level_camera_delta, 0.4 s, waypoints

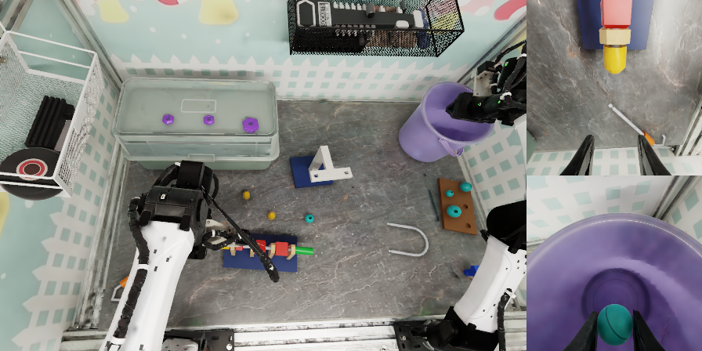R 603 578 480, 10 82 57, 99 -1 -17, 30. L -115 612 104, -8 100 0, -6 -1 -100, 36. Camera 750, 6 91 40, 100 -7 0

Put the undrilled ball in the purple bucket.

R506571506489500502470 L500500500500500500501
